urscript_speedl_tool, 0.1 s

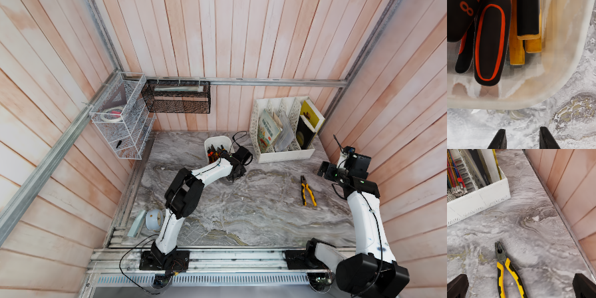R 487 667 427, 27 68 68, 93 0 -37, 90. L 75 834 512, 13 91 40, 88 -29 38, 27. Camera 892, 1 78 63, 100 -1 0

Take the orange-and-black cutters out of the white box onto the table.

speedl(in_tool([0.000, 0.000, 0.000, 0.00, 0.00, 0.00]), a=5) # right
rq_move(0) # right
speedl(in_tool([0.157, -0.106, -0.011, 0.22, -0.24, -0.16]), a=5) # left
rq_move(174) # left
